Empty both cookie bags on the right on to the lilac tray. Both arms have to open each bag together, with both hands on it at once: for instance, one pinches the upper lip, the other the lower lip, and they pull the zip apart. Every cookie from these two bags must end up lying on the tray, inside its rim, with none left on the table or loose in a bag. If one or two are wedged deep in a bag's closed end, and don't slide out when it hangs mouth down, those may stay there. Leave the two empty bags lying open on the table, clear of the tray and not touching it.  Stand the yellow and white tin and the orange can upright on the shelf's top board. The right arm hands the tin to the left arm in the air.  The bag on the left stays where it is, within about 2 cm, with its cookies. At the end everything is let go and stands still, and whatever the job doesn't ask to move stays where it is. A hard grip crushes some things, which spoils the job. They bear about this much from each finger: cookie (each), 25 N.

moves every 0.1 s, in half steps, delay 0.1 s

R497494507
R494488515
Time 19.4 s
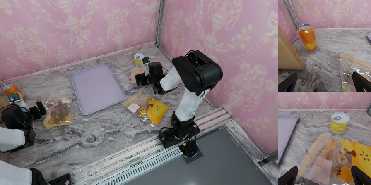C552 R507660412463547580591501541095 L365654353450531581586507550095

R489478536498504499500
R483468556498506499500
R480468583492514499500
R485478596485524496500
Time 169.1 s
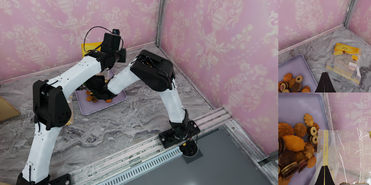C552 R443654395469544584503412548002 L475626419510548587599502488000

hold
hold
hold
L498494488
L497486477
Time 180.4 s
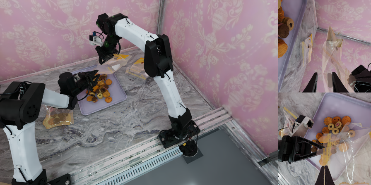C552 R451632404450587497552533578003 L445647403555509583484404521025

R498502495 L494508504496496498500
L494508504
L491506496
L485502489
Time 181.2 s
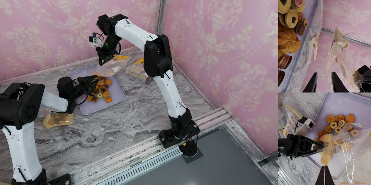C552 R451633403449586493550536579002 L442653397554514583483405528026

R498496506 L426432418515494522540
R498496506 L424426418518494534540
R498496504 L420432418518492549540
R500496504 L416446416515490561530
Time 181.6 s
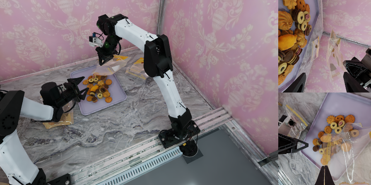C552 R451633403449586493550536579002 L429647384549518586490404526070

L413458415510488567520
L410470416506486572506
L406478414503484575500
L403484413502482577500
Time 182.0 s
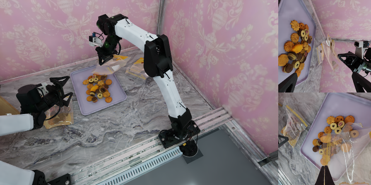C552 R451633404449586494550536579002 L416638370536524590517403519095

L405490411500482576500
L407492412498482575500
L420494422495486567500
L431496433494488559500
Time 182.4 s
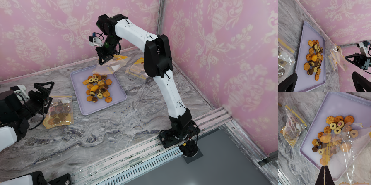C552 R451633404449586494550535579002 L400633358517531594546413520095

L454500450494492545500
L468504462496496535500
L482504475496498524500
L489500485499498517500
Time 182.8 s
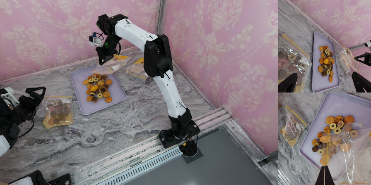C552 R451633404449586494550535579002 L393633351506535594561424524095

L493496491502500512500
L494492493502498510500
L494490493503498508500
L493490495503498508500
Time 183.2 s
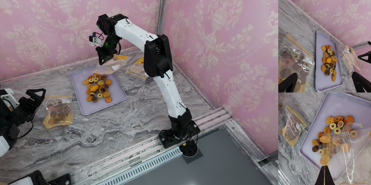C552 R451633404449586494550535579002 L392634350505536593563427525095

L495490496503498508500
L494494498
L496498498
hold
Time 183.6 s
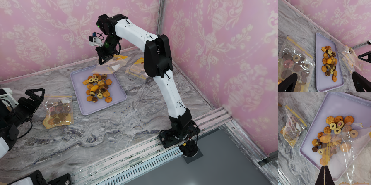C552 R451633404449586494550535579003 L392632349504535594565428524095

hold
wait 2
R509500495500506500498
R517502490502512501498
R542506474502528501498
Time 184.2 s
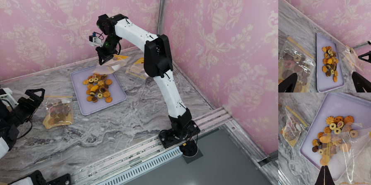C552 R451633404449586494551535579003 L392633349503535593566429525095

R558504466504542502498
R574502460508558506498
R575498462512568507498
R580504467512574507498
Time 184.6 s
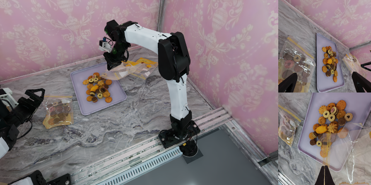C552 R464635395451587504567534566003 L392633349503535593566429525095

R574508469512576507498
R576518465510578507498
R581524463508580506498
R582532466508582506498
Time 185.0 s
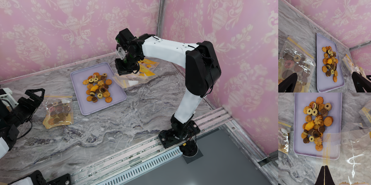C552 R479636386455586525585533541003 L392633349503535593566429525095

R583540468509582504498
R582552470507584503498
R586560472507584503498
R580566476508580501498
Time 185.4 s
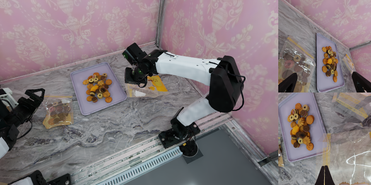C552 R492642378466584542594534509002 L392633349503535593566429525095

R576570480508574501498
R556574491509558499498
R545578497509544499498
R526570505509528499498
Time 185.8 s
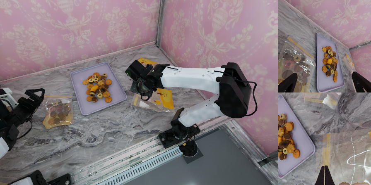C552 R502652373481584551592534480002 L392633349503535593566429525095

R515562506509518499498
R505544509507510499498
R504532506505506498498
R505520504506504496498
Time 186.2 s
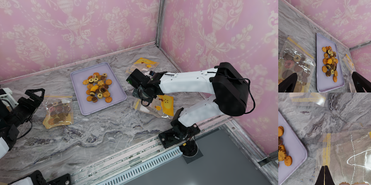C552 R503660373484583554589536473002 L392633349503535593566429525095

R510518502505502493498
R513520499504502491498
R516522498502502490498
R517522496502502490498
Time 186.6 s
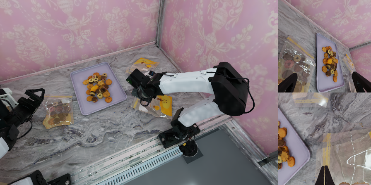C552 R503660374482581555588538473002 L392633349503535593565429525095

R514518497501502492498
R507510499501500494518
R503506499501500498518
R503504499501500498514
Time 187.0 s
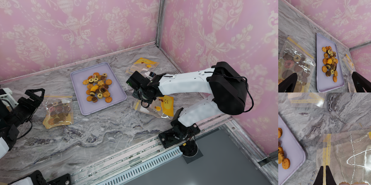C552 R504662374486582556590535472012 L392633349503535593565429525095

hold
hold
hold
hold
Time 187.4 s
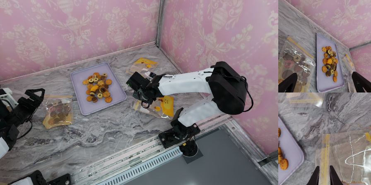C552 R505662374486581556590534473019 L392633349503535593565429525095

hold
hold
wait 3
R501492494
R501484487
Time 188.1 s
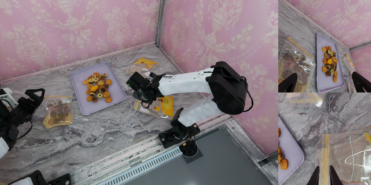C552 R505662374486581556590534473019 L392633349503535593565429525095

R501470483498500495500
R502460481495502487500
R491458492492504473540
R488466497488504458540
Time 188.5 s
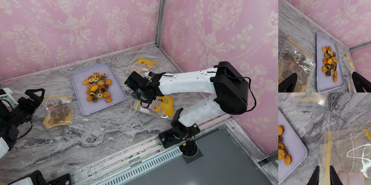C552 R502658372486582556591533474029 L392633349503535593565429525095

R486488507481504442540
R487496514481504433536
R488500519479504428527
R488498517478502425509
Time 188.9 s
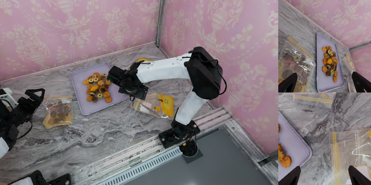C552 R494655375507587549595509471090 L392633349503535593565429525095

R496494514479502428500
R505492509482500431500
R520490500484500441500
R528488497486500451500
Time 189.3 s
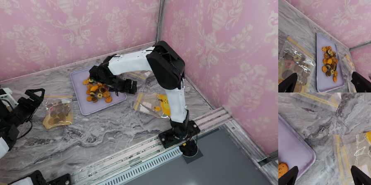C552 R486656379531585542594480472094 L392633349503535593565429525095

R535486493491502466500
R534488493493502475500
R532490492495502481500
R524492495496500483500
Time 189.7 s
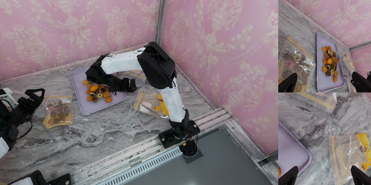C552 R487655379541583539591468473094 L392633349503535593565429525095

R521494496497500486500
R519494497497500488500
R517496496498500488500
R512498498497500492500
